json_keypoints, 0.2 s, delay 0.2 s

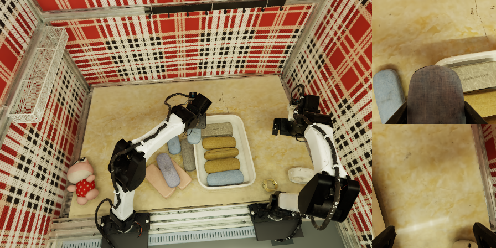R 297 -390 167, 39 -9 -92, -22 -98 0, 92. L 384 -8 157, 50 -13 -85, -15 -99 6, 61. Camera -115 46 977, 51 -2 -86, -7 -100 -2
{"right": {"points": [250.3, -379.9, 277.6, 308.8, -335.7, 167.3, 284.5, -445.0, 167.5]}, "left": {"points": [323.1, 8.5, 259.3, 377.6, -47.3, 159.6, 389.8, 32.2, 154.4]}}

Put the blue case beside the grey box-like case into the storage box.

{"right": {"points": [250.3, -379.9, 277.7, 308.8, -335.6, 167.4, 284.6, -444.9, 167.5]}, "left": {"points": [328.3, -38.8, 246.4, 384.9, -66.2, 142.3, 387.9, -26.7, 141.1]}}
